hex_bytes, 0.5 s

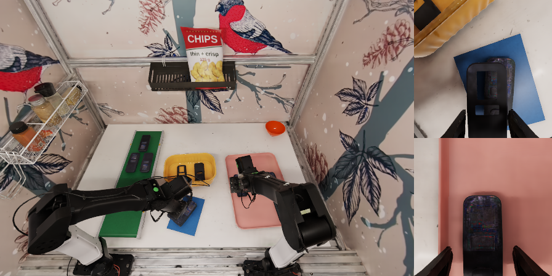R 148 818 456, -4 90 44, 100 0 8, 66. L -124 778 338, 15 95 29, 84 3 -54, 46. Camera 847, -1 74 68, 100 1 0

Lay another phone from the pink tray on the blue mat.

7F57FF8228027E781041B7A18208817EF7F88329A2
